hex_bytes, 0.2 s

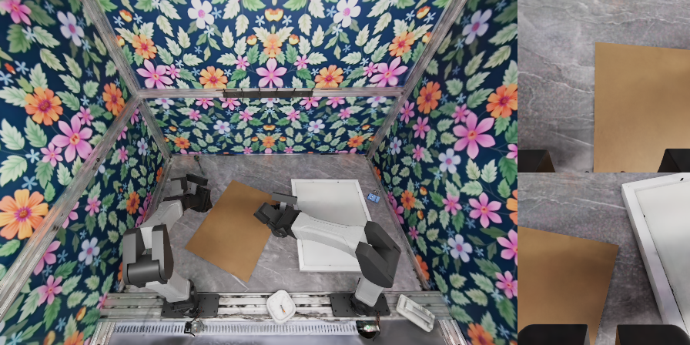R 71 818 388, 10 71 69, 98 7 -20, 0. L -240 835 479, 40 70 59, 89 -14 -44, 29. Camera 903, -1 78 63, 100 1 0

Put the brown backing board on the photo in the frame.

62071082576A749980FFF7DB8018177FA7F77F3996
